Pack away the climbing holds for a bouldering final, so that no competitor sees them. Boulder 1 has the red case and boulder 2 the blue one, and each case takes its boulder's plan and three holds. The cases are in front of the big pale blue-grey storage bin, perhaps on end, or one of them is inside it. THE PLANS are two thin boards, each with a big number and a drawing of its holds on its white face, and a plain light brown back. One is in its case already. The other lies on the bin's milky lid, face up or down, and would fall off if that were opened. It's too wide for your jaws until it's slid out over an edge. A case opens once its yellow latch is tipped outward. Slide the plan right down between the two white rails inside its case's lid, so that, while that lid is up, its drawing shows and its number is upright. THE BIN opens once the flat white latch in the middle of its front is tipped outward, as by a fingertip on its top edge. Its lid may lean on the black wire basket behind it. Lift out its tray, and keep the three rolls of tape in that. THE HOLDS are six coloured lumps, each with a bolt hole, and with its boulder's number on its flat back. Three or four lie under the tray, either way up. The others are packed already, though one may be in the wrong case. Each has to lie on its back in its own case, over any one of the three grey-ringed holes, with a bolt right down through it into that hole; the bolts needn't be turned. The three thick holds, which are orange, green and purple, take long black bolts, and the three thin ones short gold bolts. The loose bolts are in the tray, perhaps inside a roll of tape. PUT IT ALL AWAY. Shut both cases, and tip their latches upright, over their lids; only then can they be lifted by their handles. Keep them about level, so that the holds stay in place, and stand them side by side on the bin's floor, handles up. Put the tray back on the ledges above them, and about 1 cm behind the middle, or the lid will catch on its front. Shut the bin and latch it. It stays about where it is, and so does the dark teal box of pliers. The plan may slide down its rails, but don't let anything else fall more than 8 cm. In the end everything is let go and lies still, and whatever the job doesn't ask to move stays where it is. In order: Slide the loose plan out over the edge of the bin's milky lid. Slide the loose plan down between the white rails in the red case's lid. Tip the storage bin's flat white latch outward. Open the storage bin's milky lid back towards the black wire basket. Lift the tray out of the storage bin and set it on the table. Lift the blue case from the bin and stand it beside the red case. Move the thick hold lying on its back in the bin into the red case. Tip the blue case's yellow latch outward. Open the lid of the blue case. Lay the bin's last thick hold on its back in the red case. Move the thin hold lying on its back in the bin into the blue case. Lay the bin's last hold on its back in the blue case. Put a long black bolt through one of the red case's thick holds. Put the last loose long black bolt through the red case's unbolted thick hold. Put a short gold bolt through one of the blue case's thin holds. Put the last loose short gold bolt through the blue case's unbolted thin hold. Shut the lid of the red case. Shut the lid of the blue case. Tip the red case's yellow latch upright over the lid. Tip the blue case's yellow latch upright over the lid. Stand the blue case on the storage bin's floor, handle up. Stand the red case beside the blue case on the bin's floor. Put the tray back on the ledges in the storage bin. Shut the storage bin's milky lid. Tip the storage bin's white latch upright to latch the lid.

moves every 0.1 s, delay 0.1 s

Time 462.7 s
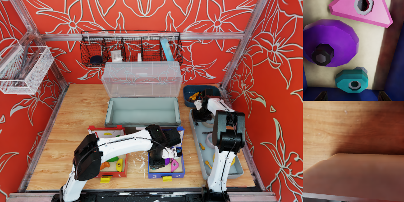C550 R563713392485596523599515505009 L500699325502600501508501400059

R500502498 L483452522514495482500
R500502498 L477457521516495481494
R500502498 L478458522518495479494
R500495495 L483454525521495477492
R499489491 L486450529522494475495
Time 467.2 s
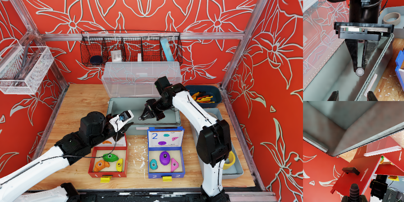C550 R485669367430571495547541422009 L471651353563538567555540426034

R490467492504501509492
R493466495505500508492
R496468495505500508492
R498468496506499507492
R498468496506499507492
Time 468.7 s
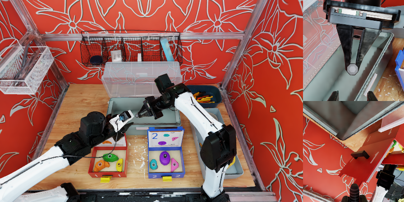C550 R482660364423564498542549423009 L471651353563538567555540426034

R500506502
R500505501
R500503501
hold
hold
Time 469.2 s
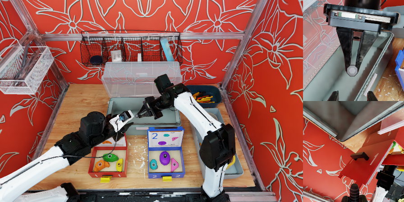C550 R481661365423564498542548423009 L471651353563538567555540426034

hold
L508500507499501499500
L515500513
L518500515499502498500
L519494516500503496500
L516487515502503494500
L515484515503502493500
L514486512503502494500
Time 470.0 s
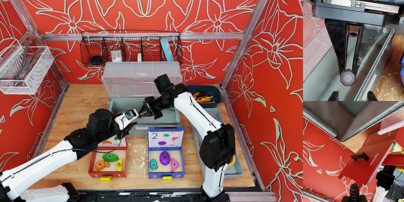C550 R481661365423564498542548423009 L475657357563543565553538424033

L513487510503502495500
L513487510503502495500
L513487510504501495500
L512488510504501495500
L510488508503501495500
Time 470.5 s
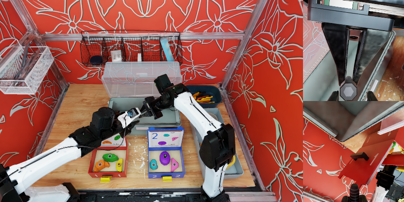C550 R481661365423564498542548423009 L477658360564542564552537423033

L509488506503501496500
L507489505503501496500
L507489505502501496500
L507490504502501497500
L506491504502501497500
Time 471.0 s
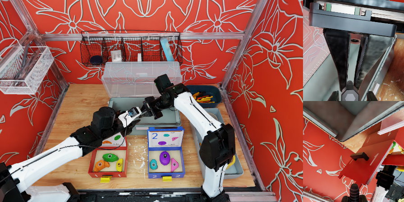C550 R481661365423564498542548423009 L478657361565540564553537423033

L506491504502501497500
L505490503502500497500
L504491502502500497467
L502493501501500498467
L502497500500500499486
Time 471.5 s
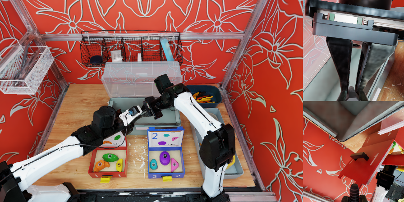C550 R481661365423564498542548423009 L479656361566538564553537424015

L501497501500500499486
L501497500500500499486
L501497500
L501497500
L501497500
L500497500
L500497500
L500497500
L500497500
L500498500
L500498500
L500498500
L500498500
L501497500
L500498500
R500501500501500499518 L500498500
R500501500501500499518 L500498500
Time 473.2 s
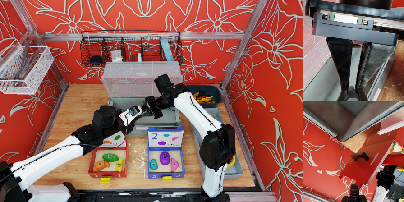C550 R482661365423564498542547423009 L479656362566539564553537424015

R500501500500500500515
L499506499
L498510498499500504490
L498510498499500504490
R512491500499500500500 L497510498499500504490
R524483500499501499500 L497510498499500504490
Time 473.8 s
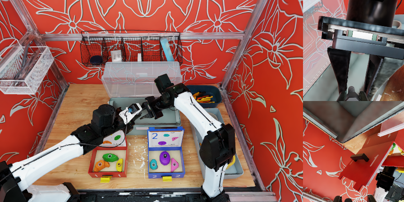C550 R482661365424565498542548423025 L480653362567535565555536424015

R535474500499501498500 L498510498499500504490
R529477500 L498509498499500503490
R530489498497503495500 L491508485495501504490
R532502496494505490500 L484507473490501504490
R535506497494507487500 L481503465488502504490
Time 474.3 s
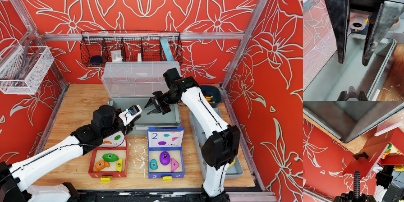C550 R491655367426567501542547423025 L478655360566539564553536423015

R541507502496509485500 L483507459485502504490
R544512504496510483500 L486516456481503505490
R543514503496509483500 L489521457480503505490
R545514503496510482500 L484524460479503505490
R547515504496510481500 L480525462479503505490
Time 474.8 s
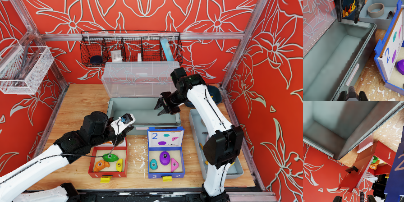C550 R503658368437577504541538417025 L472656347565550556549529418015

R544515503496509483500 L480525466481502505490
R545516503496510482500 L475530473481501507490
R545517502495510482500 L469534481481499509490
R544517502495510482500 L467535486482498510490
R546519501494510482500 L465534488483499510490
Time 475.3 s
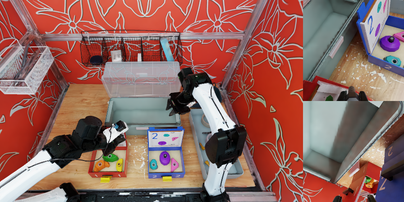C550 R517663370454588508538528412025 L463663337562564545546516413015

R547520500494511482500 L465533489483500510490
R546520499494511482500 L465532491484500509490
R548522498493512481500 L468535491484501509490
R550522498493512480500 L470539491484501509490
R545520497493512482500 L476535492486502508490
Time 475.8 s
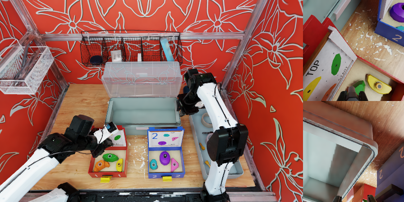C550 R533669373474596511532519407025 L447675336549580536552507415015

R547521495492513481500 L488533493490503505490
R549521494491513479500 L498531496493504501490
R544518494492512482500 L503526497495503499490
R547519493491513480500 L503515499498502498490
R549520491491513479500 L504505499500501497490
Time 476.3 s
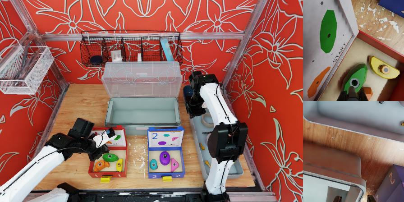C550 R547675374494600507524509403025 L441688334542587526550501414015

R542516491492512482500 L503501499500501497490
R545518490491513480500 L503500498499501497490
R547517491491514479500 L503500499
R541515491492512482500 L503500499
R539516490492512482500 L503500499
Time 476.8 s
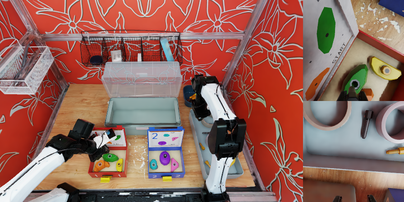C550 R560681374514599500513498401025 L441688335543586527550502413015

R536515490492511482500 L503500499
R534515491493511482500 L503500499
R528511491494509485500 L502501499
R522511490495507489500
R517510491496505492500
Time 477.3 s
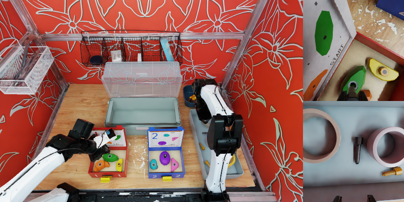C550 R568687374529596493504491400025 L442688334545585526549500413015

R515511491497505494500
R514511492497504495500
R513510492497504495500
R513509492497504495500
R512509492497504495500
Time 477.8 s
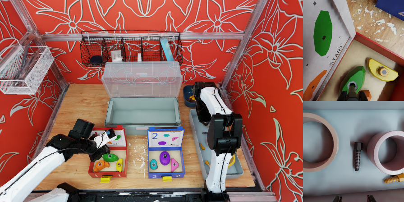C550 R570691373530595492503490400025 L442688334545585525549500413015

R512508492497504495500
R512505492497504495500
R512503491497504495500
R512502491496504495500
R511502490496504496500
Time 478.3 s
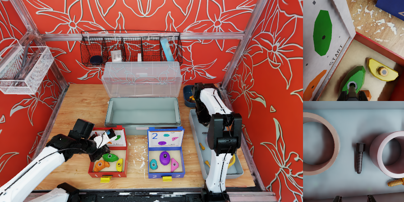C550 R570694374531595492502491400025 L442688334545585525549500413015

R511501490496503496500
R511500490496503496500
R509500491496503496500
R506500492497502497500
R503500494497501498500
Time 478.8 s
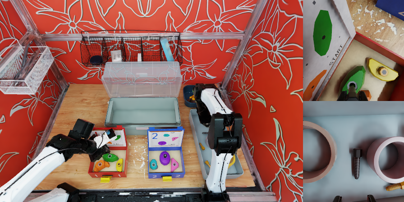C550 R572694373533594490500490401025 L442688334545585525549500413015

R501500496
R500500498
hold
hold
hold
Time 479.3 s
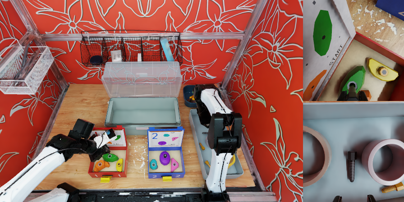C550 R573694371535593488499487401025 L442688334545585525549500413015

hold
R500508503501496500500 L500505501499500500490
R501518505501493500500 L500510502498500500490
R502525504501493500500 L499509501
R502526505502494500500 L499505501
R503525507503496500500
R504525508504497500500 L502498500
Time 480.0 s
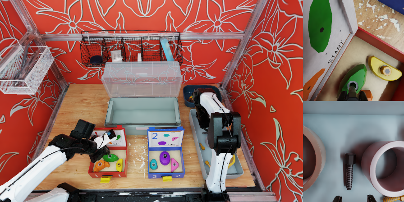C550 R573701369535593487503485401025 L442692334544587524550498414015

R504524507504497500500 L502498499
R504523506503498500500 L502498499
R503519506503498500500 L502498499
R502516507503498500500 L501498499
R502514505503498500500
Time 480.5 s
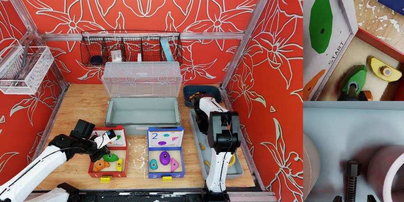C550 R574710369535593487503486401025 L442692334545586524550498413015

R502513504503498500500
R502510503502498500500
R502506503502498500500
R501504504
R501504503
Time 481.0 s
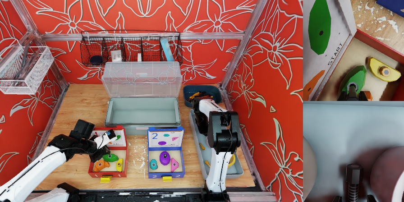C550 R574713369536593488503486401025 L442691334545586524549498413015

R501504503
R501504503
R501504503502498501475
R501504503502498501475
R500503500500499501490
R500503500500499501492
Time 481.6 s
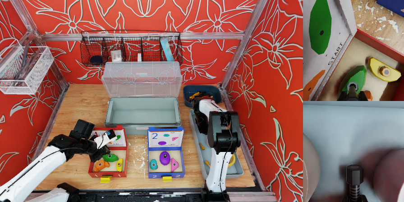C550 R575713370536593490504487401009 L442691334545586524549498413015

R500503500501499501492
R499503500501499501492
R499503500
R499503500
R499503500
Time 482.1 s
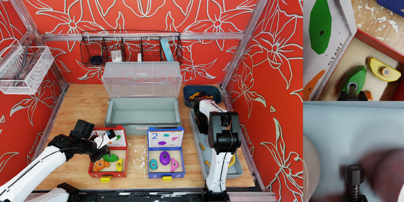C550 R575713370536593491505488401009 L442691334545586524549498413015

R499503500
R499495499
R498488497
R497478499
R496468501
R495458502
R494454505
R493457502
R494466498
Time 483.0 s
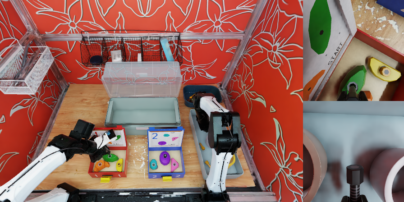C550 R575706371537592489505487401009 L442691334545586524549498413015

R494469498
R494471498
R493470501
R493470501503501501492
R493471501503501501492
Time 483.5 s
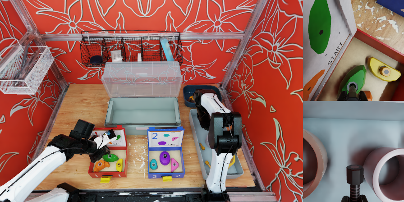C550 R575701370537592488505485401009 L442691334545586524549498413015

R492471501504501501492
R492473500504500501492
R492475500504500501492
R492476501504500501492
R492478502504500501492
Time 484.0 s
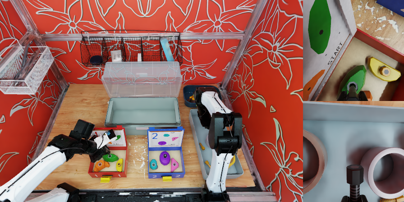C550 R575698370537592487505484401009 L442691334545586524549498413015

R492479502504500501492
R492481502504500501492
R492482502504500501492
R493484502504500501492
R496489500503501501492
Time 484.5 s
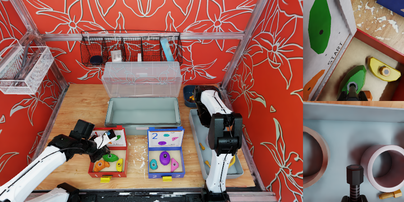C550 R574695370537592489505486401009 L442691334545586524549498413015

R498496499
hold
R499502500
R500502501
R500502501
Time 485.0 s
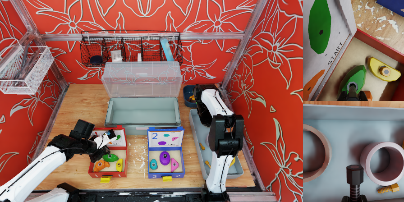C550 R573692370536593490504488401009 L442691334545586524549498413015

R500502501
R500502501
R500502501
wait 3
L500502500
L499504501
L498507500
L498507500
L500507500
L500505501
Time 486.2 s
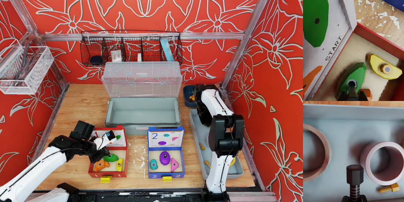C550 R573692370536593490504488401009 L441694333544587523550497414015

L502507503
L503508504
L503509504
L502508502
L502509501
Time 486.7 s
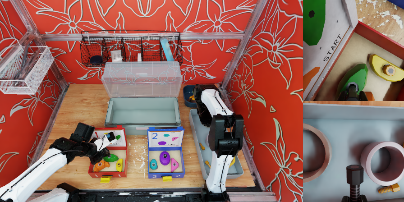C550 R573692370536593490504488401009 L441696334545586524550498414015

L503509502
L503510502
L503510503
L503507503
L503504503
